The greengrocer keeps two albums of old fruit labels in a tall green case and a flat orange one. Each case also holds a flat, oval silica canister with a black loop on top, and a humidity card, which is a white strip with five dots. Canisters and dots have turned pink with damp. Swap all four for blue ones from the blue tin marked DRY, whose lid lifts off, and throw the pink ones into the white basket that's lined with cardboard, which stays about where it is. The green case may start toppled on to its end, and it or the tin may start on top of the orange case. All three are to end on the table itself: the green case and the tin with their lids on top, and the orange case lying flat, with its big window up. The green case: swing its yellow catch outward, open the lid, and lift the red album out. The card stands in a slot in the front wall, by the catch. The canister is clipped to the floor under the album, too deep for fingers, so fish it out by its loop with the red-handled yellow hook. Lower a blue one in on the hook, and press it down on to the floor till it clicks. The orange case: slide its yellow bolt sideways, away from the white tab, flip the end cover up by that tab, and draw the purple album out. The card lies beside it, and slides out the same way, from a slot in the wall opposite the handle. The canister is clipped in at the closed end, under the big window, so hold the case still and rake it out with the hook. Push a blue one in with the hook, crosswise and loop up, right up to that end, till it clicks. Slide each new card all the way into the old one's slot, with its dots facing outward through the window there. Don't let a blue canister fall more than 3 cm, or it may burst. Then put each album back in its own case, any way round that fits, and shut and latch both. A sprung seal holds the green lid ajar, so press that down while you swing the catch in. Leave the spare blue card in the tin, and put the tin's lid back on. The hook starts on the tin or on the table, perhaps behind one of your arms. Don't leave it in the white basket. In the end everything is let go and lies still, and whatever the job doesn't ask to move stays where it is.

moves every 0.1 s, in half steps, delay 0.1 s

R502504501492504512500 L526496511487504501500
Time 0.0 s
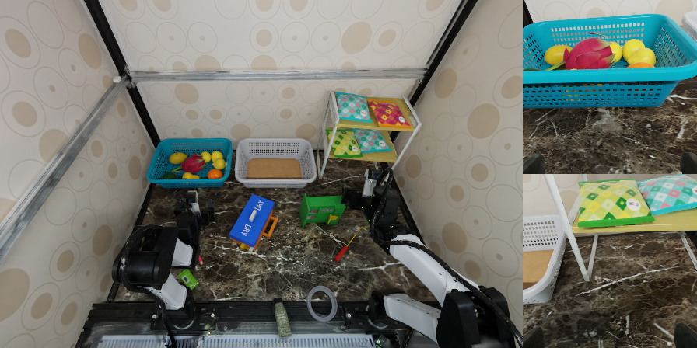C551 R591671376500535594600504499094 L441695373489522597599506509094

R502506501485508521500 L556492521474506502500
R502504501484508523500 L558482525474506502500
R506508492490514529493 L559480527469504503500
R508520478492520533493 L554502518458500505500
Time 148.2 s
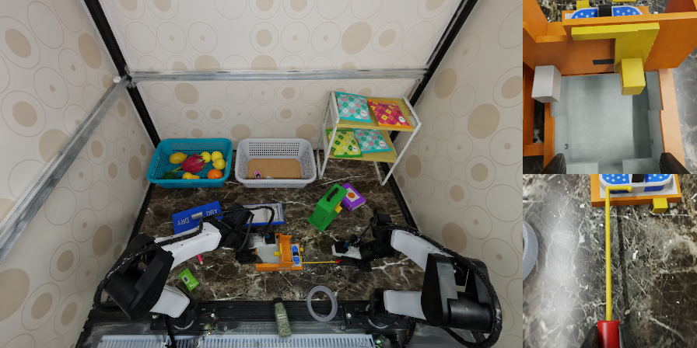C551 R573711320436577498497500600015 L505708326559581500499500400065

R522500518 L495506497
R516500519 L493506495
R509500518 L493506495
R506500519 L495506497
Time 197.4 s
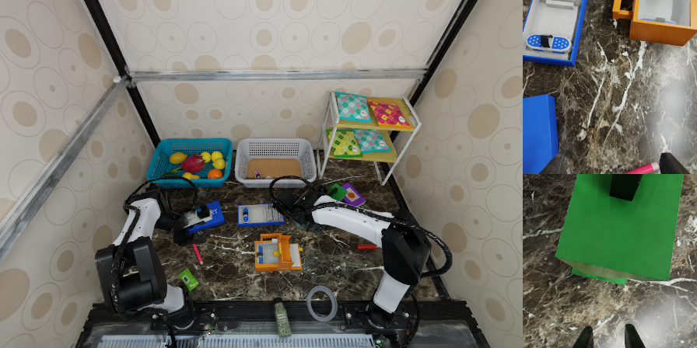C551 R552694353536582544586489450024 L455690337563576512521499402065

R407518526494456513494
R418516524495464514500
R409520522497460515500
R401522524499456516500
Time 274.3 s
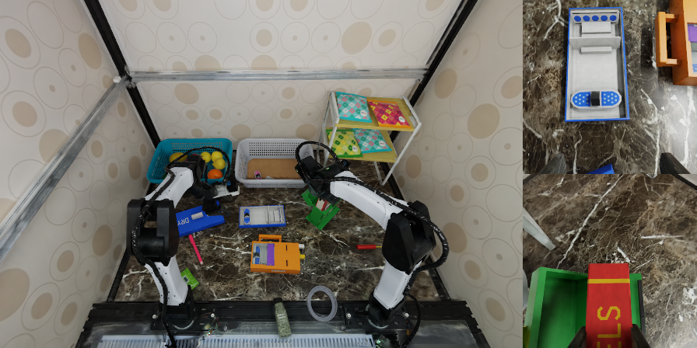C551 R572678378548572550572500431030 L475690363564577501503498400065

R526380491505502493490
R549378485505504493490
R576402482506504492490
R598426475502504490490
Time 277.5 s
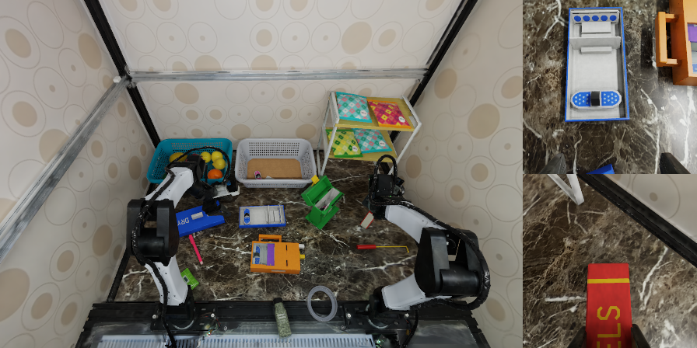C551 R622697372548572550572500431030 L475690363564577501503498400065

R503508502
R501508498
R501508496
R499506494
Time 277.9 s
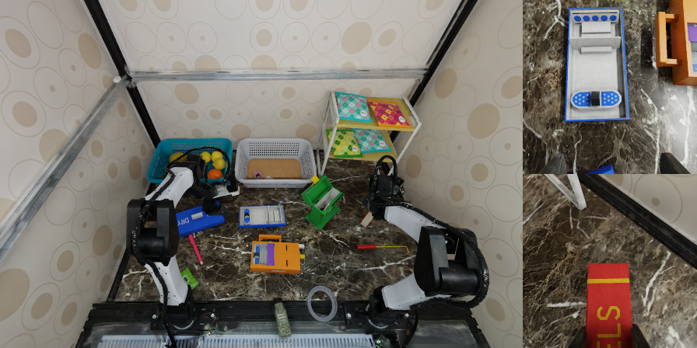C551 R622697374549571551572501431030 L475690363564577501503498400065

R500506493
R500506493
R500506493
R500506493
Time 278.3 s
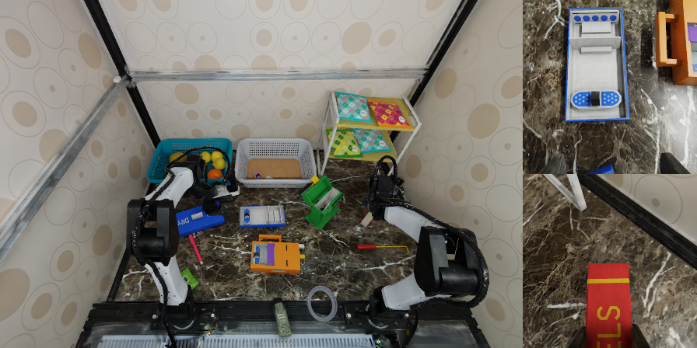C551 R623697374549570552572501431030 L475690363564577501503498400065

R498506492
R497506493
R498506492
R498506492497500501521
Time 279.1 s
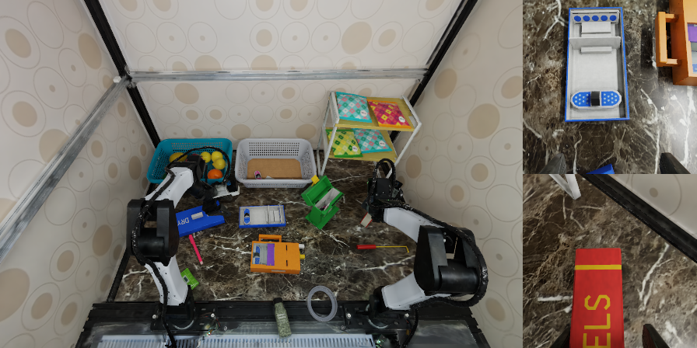C551 R622700371549572549572499431049 L475690363564577501503498400065

R502480511507502497500
R478442492507502497500
R458406473506502499500
R437400468508502498495
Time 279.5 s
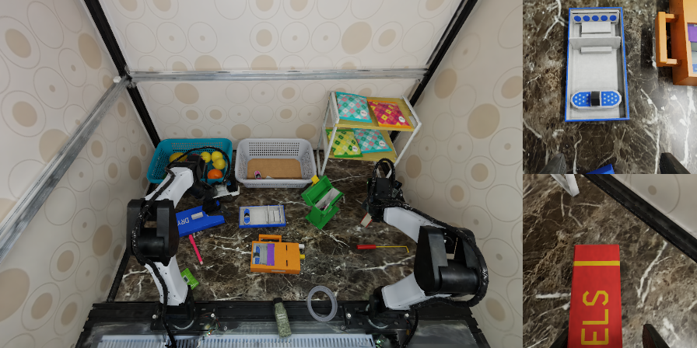C551 R621699371548573549573498431049 L475690363564577501503498400065

R430414468508506498495
R432452465501510498500
R457482468494512498500
R459482472497512498491
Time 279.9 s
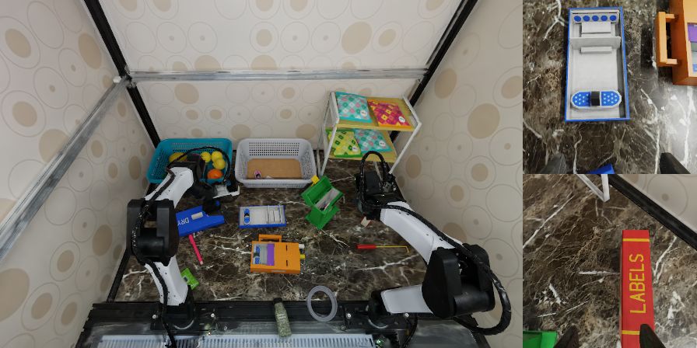C551 R607686368546571554575501434045 L475690363564577501503498400065

R451478476499512497491
R435476477501512496495
R450482480501510496500
R457482478501514496492
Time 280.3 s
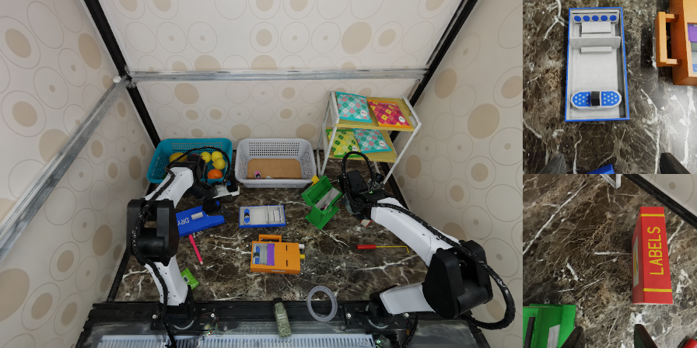C551 R595683366545572553576501435037 L475690363564577501503498400065

R455480474501514496492
R441474476501512496495
R453478480501510496500
R460478477500512493493
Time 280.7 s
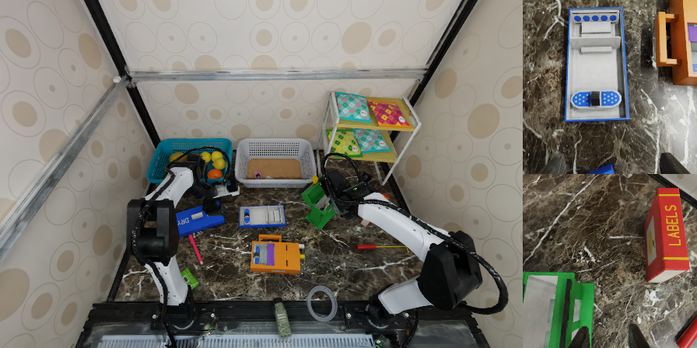C551 R584681364545572553575502434029 L475690363564577501503498400065

R457478475500512493493
R451474476501512491500
R458478476500508493500
R475484480500510490500
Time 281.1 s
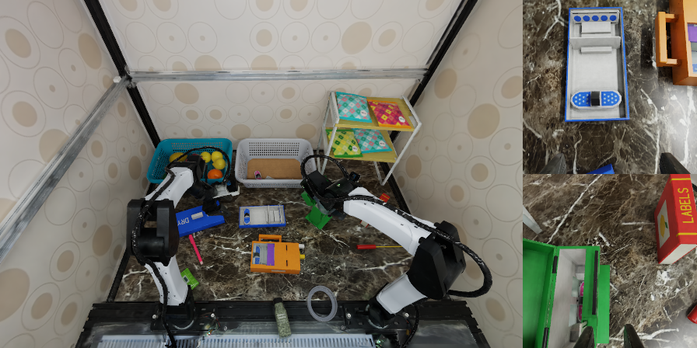C551 R573678362545573552574502433023 L475690363564577501503498400065

R484488481500510490500
R483492486500508490500
R485494487501506491500
R490492490502506490500
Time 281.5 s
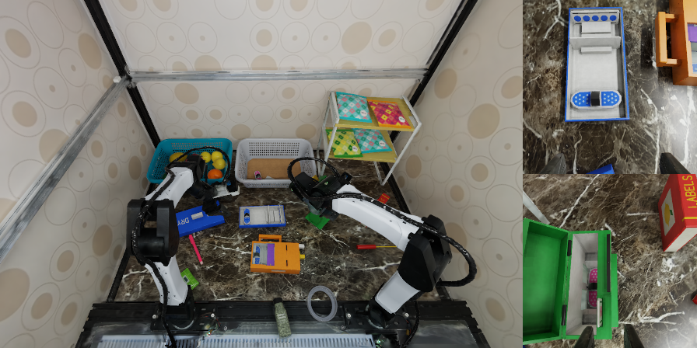C551 R566677360545573551573502432023 L475690363564577501503498400065

R496492492502506490500
R496492495502504490500
R497492493502504490500
R496490495501504491500
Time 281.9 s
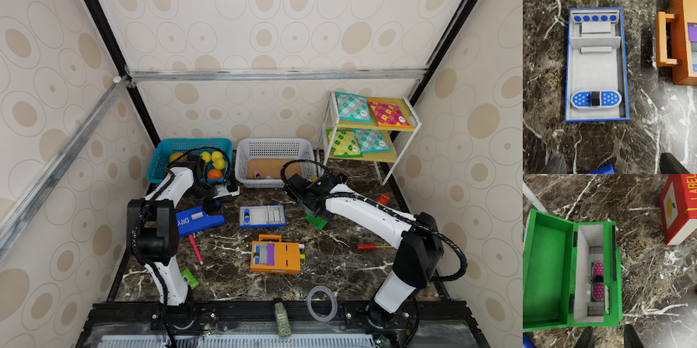C551 R563677360546573551572502431023 L475690363564577501503498400065

R498490496501504491500
R505492496502502490500
R511494495501502488500
R511496495501502488500
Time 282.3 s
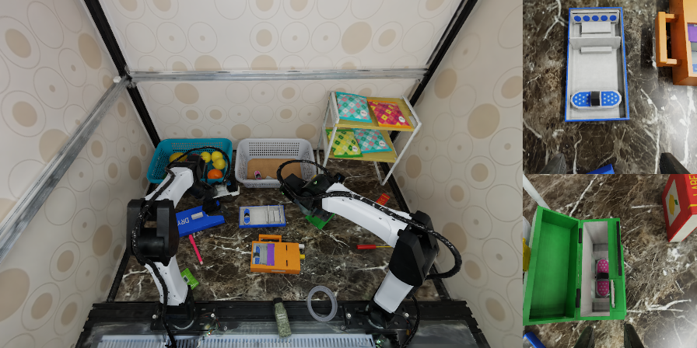C551 R561676360546573551572503430023 L475690363564577501503498400065

R512496496501502488500
R512494496501502488500
R509494497501502491500
R507494500
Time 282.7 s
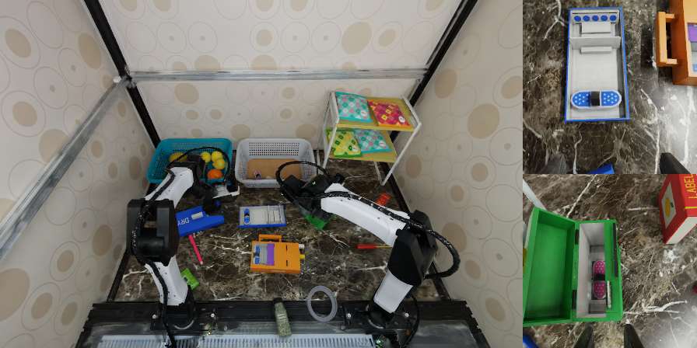C551 R562676359548572550571501430023 L475690363564577501503498400065

R504496501
hold
hold
hold
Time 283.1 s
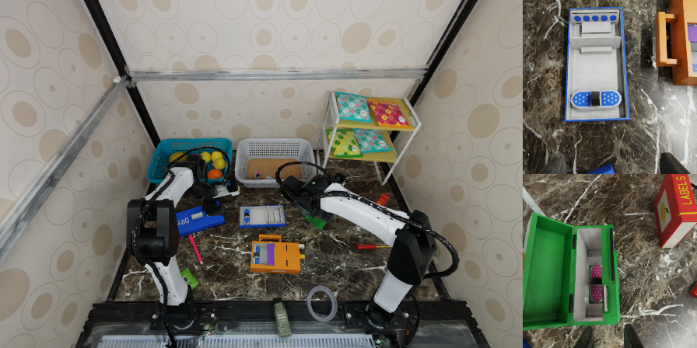C551 R563676359550570550571500430023 L475690363564577501503498400065

hold
R505522511499498502500
R510538521500496500500
R513550526500494500500
R512540521
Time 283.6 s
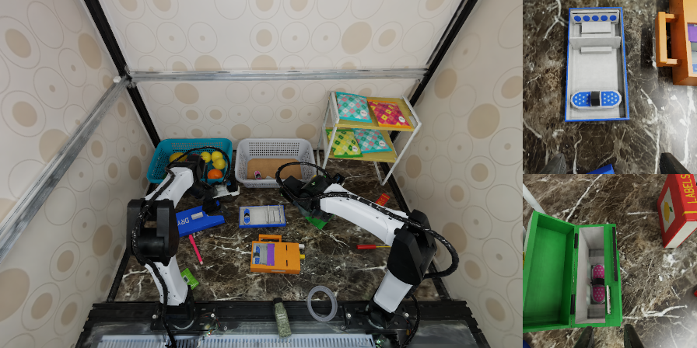C551 R563678360550570551571500430023 L475690363564577501503498400065

R506530519
R501524516501494503500
R508528513
R511530512
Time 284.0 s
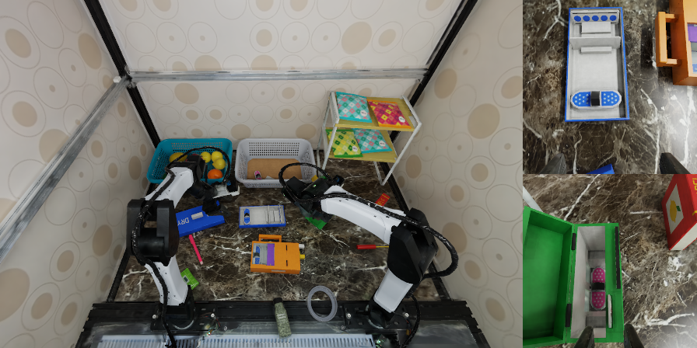C551 R564682362549570551572500431023 L475690363564577501503498400065

R509522508
R505522506
R505522506
R508524506
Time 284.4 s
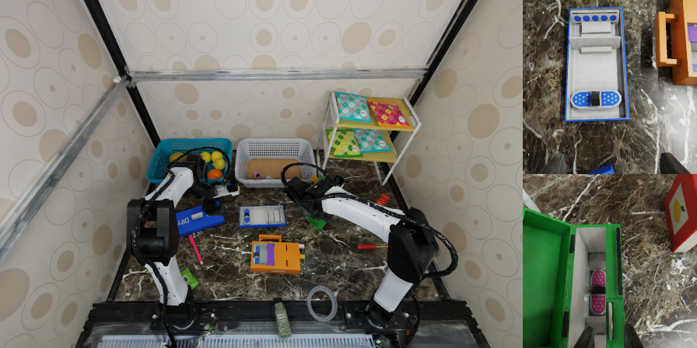C551 R565684364549570552573500431023 L475690363564577501503498400065

R508524506
R508526506
R508524506
R507522505
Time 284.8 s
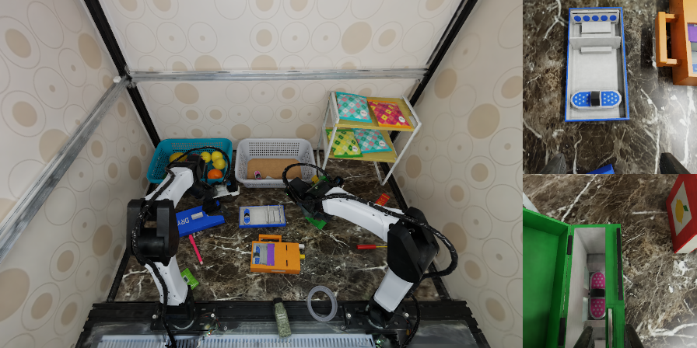C551 R566686365549570552573500431023 L475690363564577501503498400065

R503516502
R502514501
R503514499
R503516499
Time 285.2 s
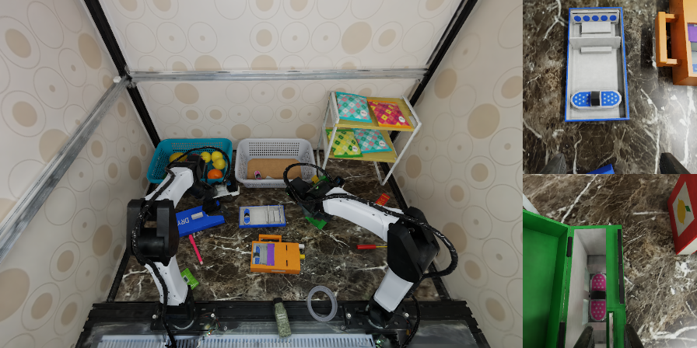C551 R567687365549570552573500431023 L475690363564577501503498400065

R501512498
R499508497499498502477
R498504499499500502477
R498502499499500502493
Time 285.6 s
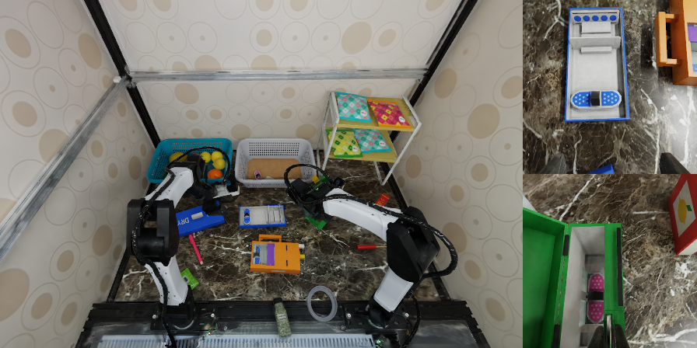C551 R567688365549570552573499432004 L475690363564577501503498400065

hold
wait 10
R497464501501500503500
R494426501504500505500
R496398502504500505500
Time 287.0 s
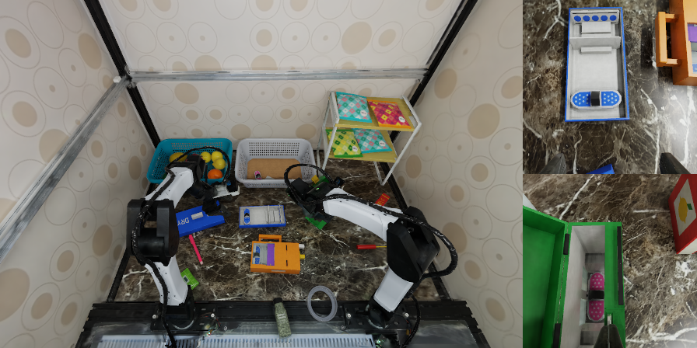C551 R567687365549571551573499432001 L475690363564577501503498400065

R500386500
R506384499506498499500
R508386496507498497500
R499374519512490496500
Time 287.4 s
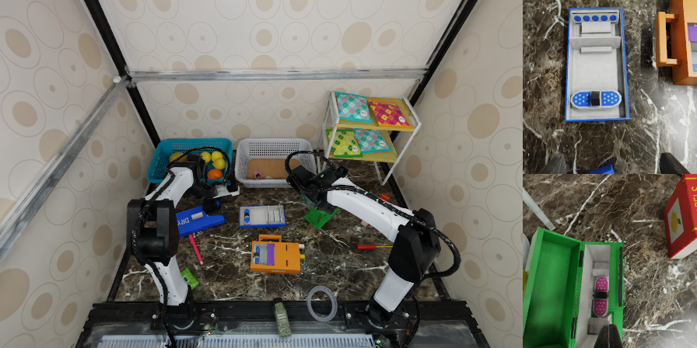C551 R566674366547573550573500432001 L475690363564577501503498400065

R493364541518482495500
R482374572518476491500
R478392594516474487500
R476436602510474482500
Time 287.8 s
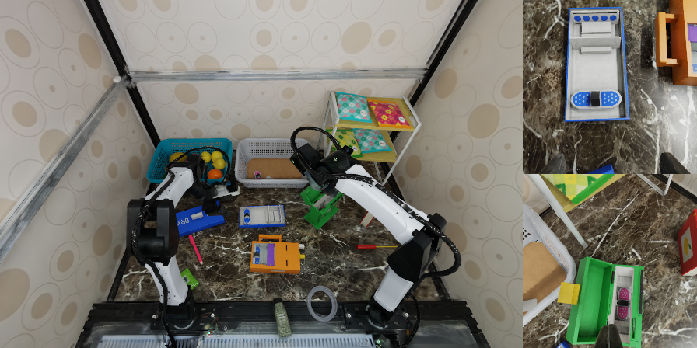C551 R562654373539570560578509438001 L475690363564577501503498400065

R475466599505474482500
R471478594505474486500
R475476571507482493500
R473484571511482495500
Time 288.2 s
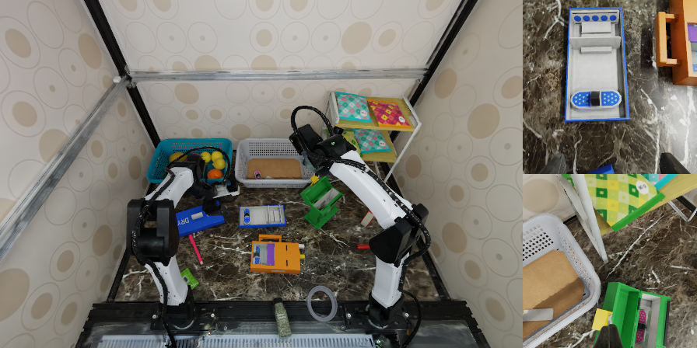C551 R559651387536568564585504448001 L475690363564577501503498400065

R469494576509480497500
R465502593509478497500
R471500577511484498500
R470510572511482498500
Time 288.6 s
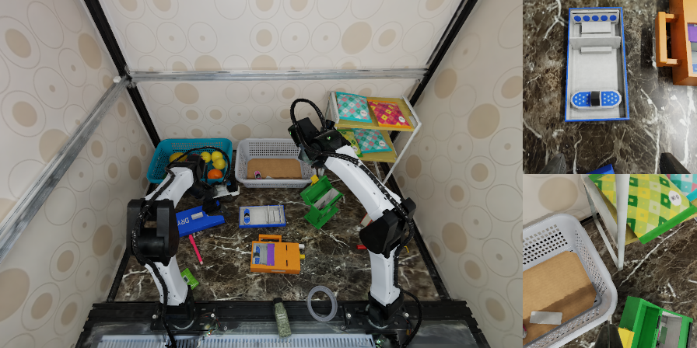C551 R555653397531568566590502456001 L475690363564577501503498400065

R467514569510480500500
R461522580512478501500
R469520569510484500500
R467526565510482500500
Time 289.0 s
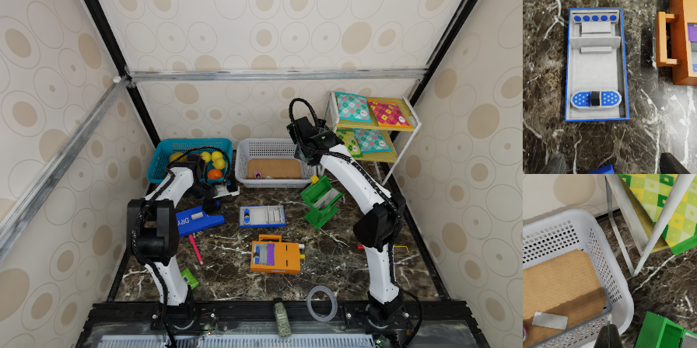C551 R552660405525570567594500465001 L475690363564577501503498400065

R463524564512480501500
R461526568512478504500
R469526559510484502500
R472532551507486500500
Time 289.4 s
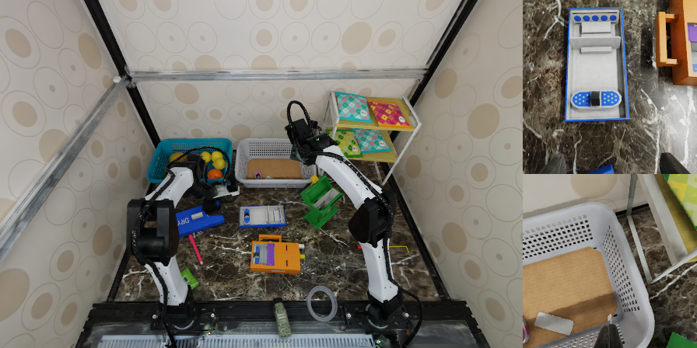C551 R547667411518571568597500475001 L475690363564577501503498400065

R475528543507486500500
R477520540509488501500
R481514538512490501500
R483514535512492501500
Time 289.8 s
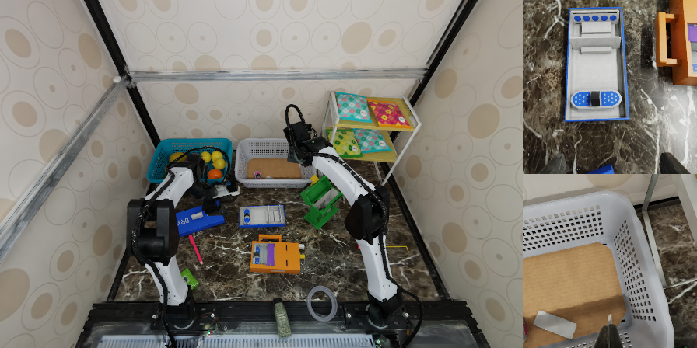C551 R545673415513573567598499482001 L475690363564577501503498400065

R484514533510494500500
R486512531509494501500
R488510531509496501500
R488504531512496501500
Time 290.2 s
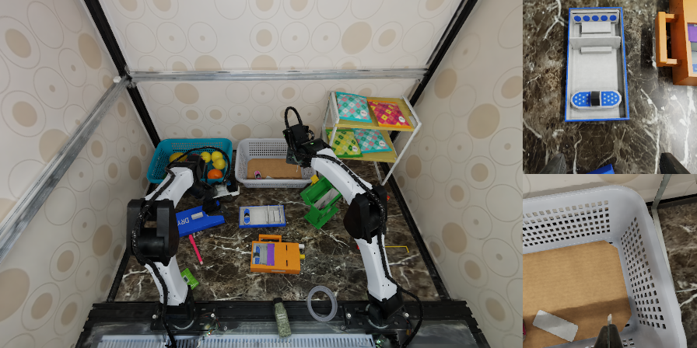C551 R543677417510574567599499486001 L475690363564577501503498400065

R488502531512496501500
R491498528512498501500
R493498524510500500500
R494496523510502500500
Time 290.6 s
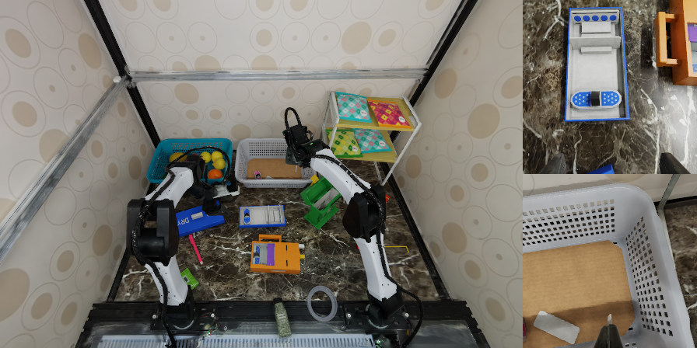C551 R542679418509574567599499488001 L475690363564577501503498400065

R494492523512502501500
R497486522512502501500
R497482522513502502500
R496482519512502501500
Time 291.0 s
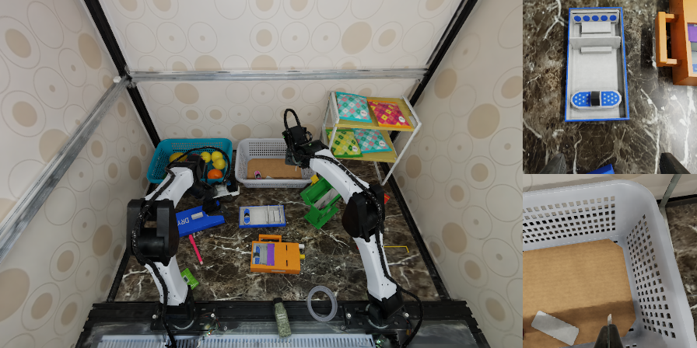C551 R542680418509574567599499488001 L475690363564577501503498400065

R499486516510502500500
R502490511507502500500
R503490507
R502494504
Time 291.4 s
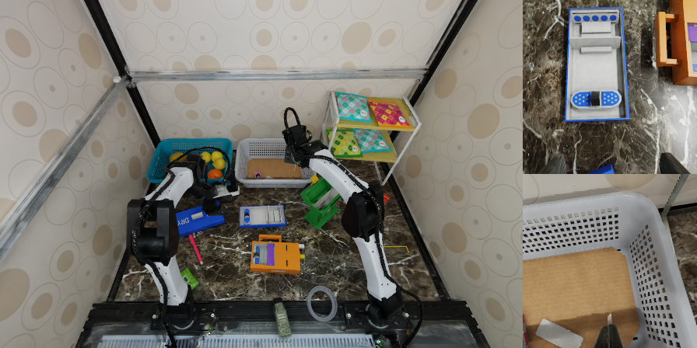C551 R541679420508571570599500488001 L475690363564577501503498400065

R503496499
hold
hold
hold
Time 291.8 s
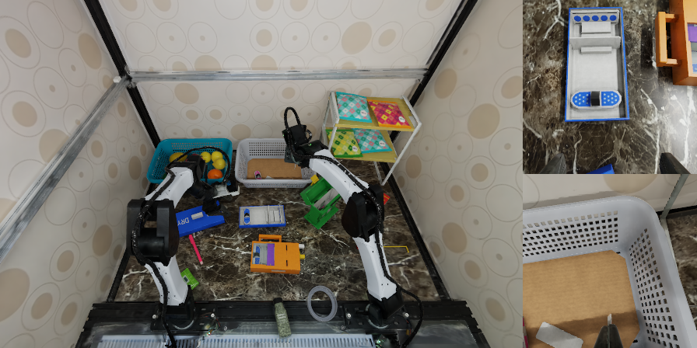C551 R541678421509570571599500488001 L475690363564577501503498400065

R501498498500500500530
R501498498500500500530
R501498498500500500520
hold
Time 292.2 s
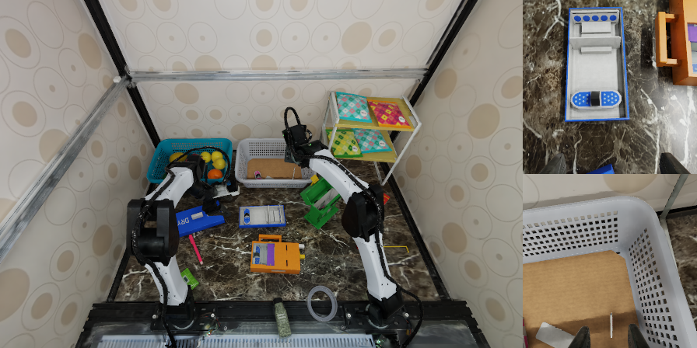C551 R541678421509570571599500488029 L475690363564577501503498400065

hold
hold
R503474485495492497500
R506448470493482493500
R519442452488470489500
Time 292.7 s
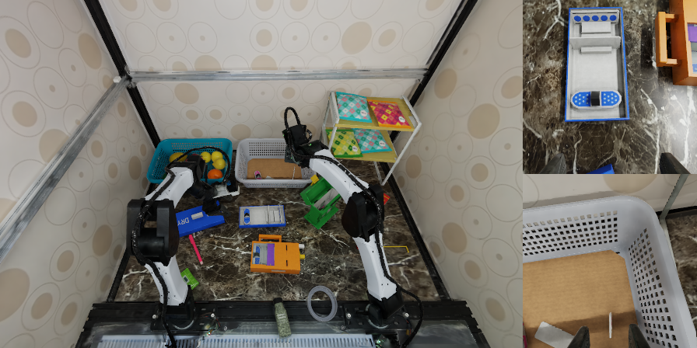C551 R542678421509571570599499489029 L475690363564577501503498400065

R532440437484460489500
R546444420482454487500
R550458413480450486500
R532480430482460490500
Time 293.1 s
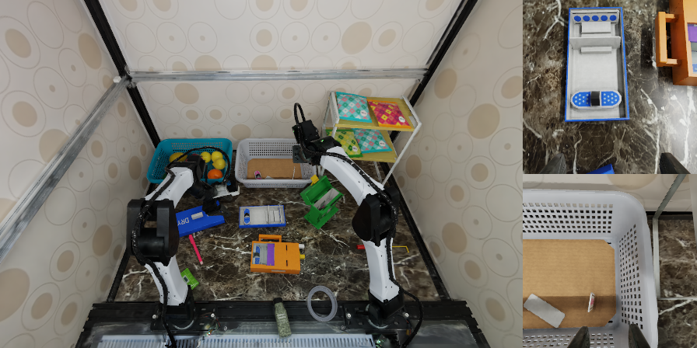C551 R548671413503575566600492504029 L475690363564577501503498400065

R525494429482458490500
R525506425481456489500
R522508430481462492500
R532494430484462491500
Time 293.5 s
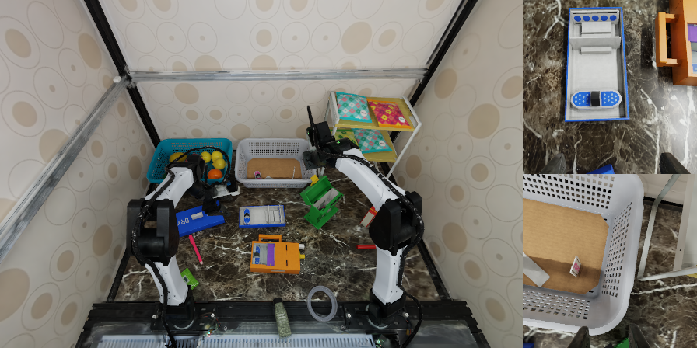C551 R555671404498580560596486522029 L475690363564577501503498400065

R535492425486458493500
R530500426483462493500
R533504421481460492506
R531508420481458492506
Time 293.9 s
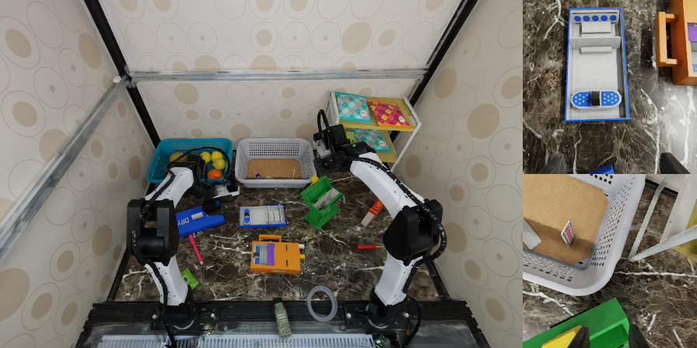C551 R563670396494583555591482537031 L475690363564577501503498400065

R529516420481462492500
R532518418480460491500
R533518413480458491500
R530520418480460494500
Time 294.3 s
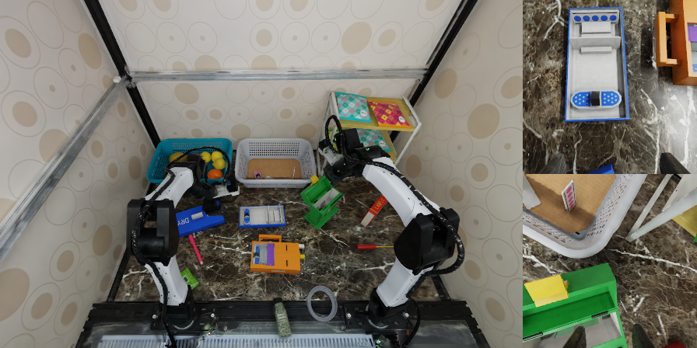C551 R570671388491587549583479552035 L475690363564577501503498400065

R530522414478460492500
R531524412478458492500
R526526416479460495500
R530530411477460494500
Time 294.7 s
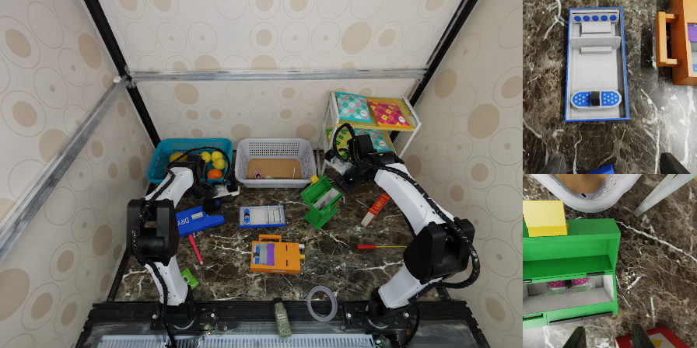C551 R578674379490591541572478565035 L475690363564577501503498400065

R531532410477458494500
R526532413476460496500
R528534410476460496505
R528538407476458496505
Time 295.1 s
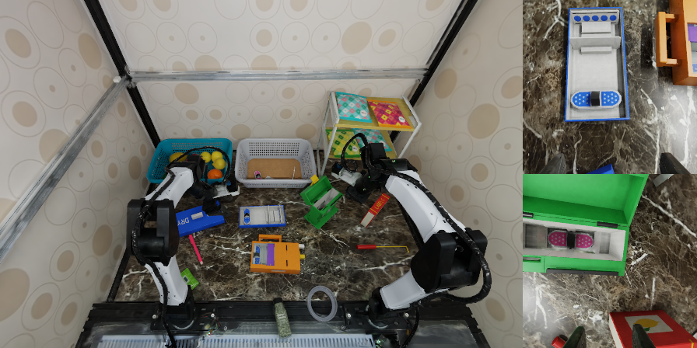C551 R586677370490594534560479577036 L475690363564577501503498400065

R524538409476460496500
R525538411476458496500
R525540411476458496500
R521542413475460497500
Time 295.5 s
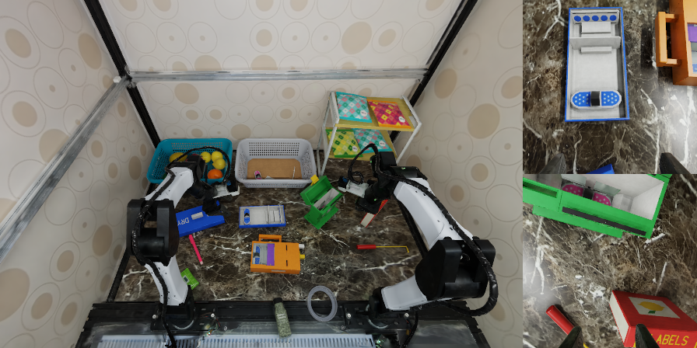C551 R594682360492596526546481587039 L475690363564577501503498400065

R524544409473460496500
R524546409473458496500
R519542416475462497500
R517542419475462497500
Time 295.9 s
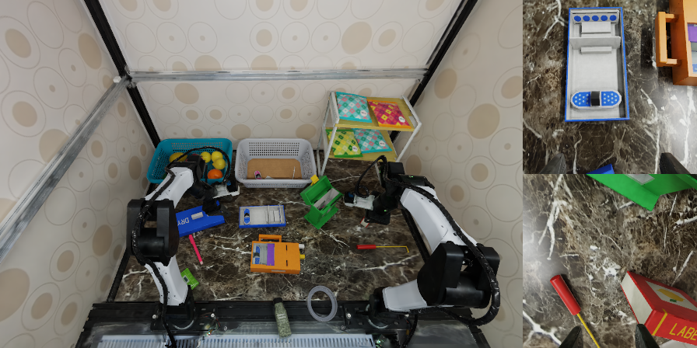C551 R601688351494598517530485594039 L475690363564577501503498400065

R513538429476464496500
R512538430476468496500
R509532438478472497500
R502522448483480500500
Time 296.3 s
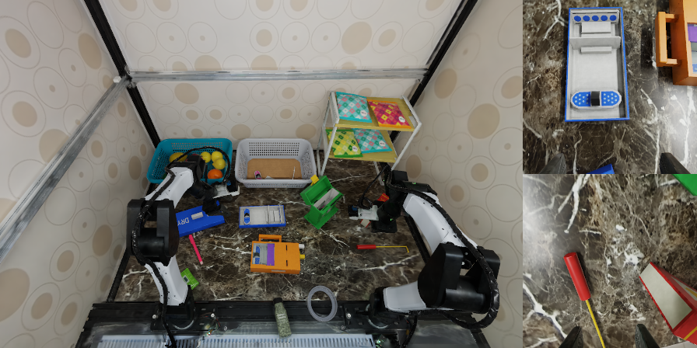C551 R605693345496599510515491598039 L475690363564577501503498400065

R497520454483482500500
R495522458483482500500
R495524458483482500500
R496526456482482502500
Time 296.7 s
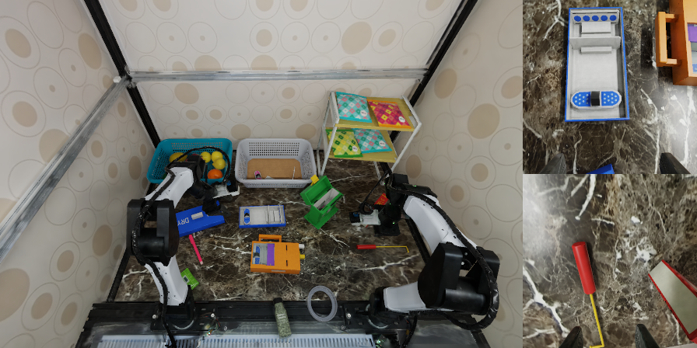C551 R607695343499600507506493600039 L475690363564577501503498400065

R495526458482484502500
R495526458480484501500
R494524459482486502500
R491520460481490504500
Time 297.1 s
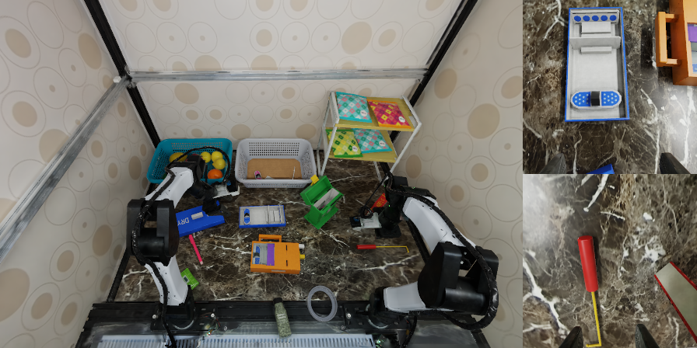C551 R608697342501600506499494600039 L475690363564577501503498400065

R489518463482494505500
R487516462481496506500
R486516464483498507500
R486516464483498507500
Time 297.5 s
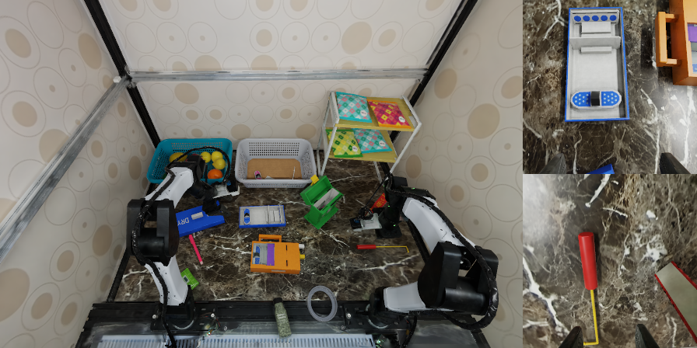C551 R609697342503600506496494600039 L475690363564577501503498400065

R486516464483498507500
R488510472485500507500
R491506482491500506500
R492502490
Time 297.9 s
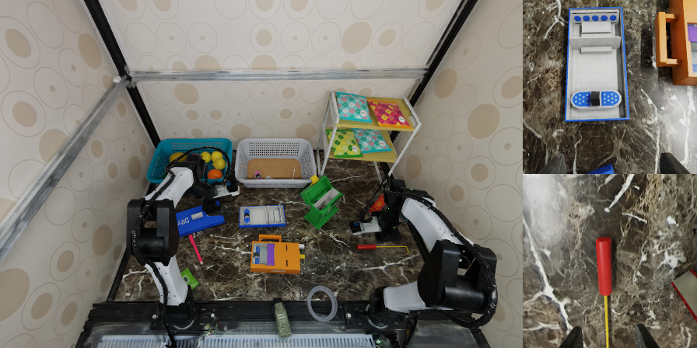C551 R608699338501600499496501600039 L475690363564577501503498400065

R495500497
hold
hold
hold
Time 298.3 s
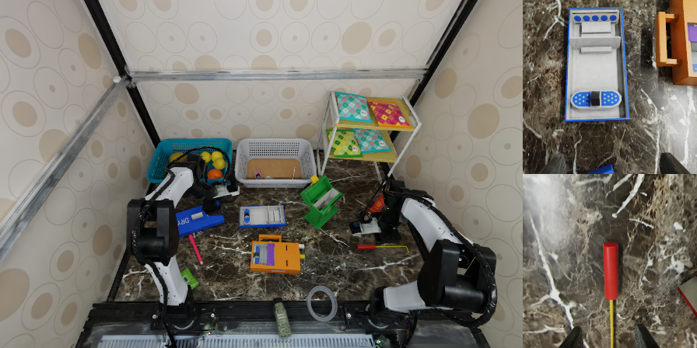C551 R607699337499600498496502600039 L475690363564577501503498400065

hold
R503530502
R505554503
R505560506
R507556517507502497500
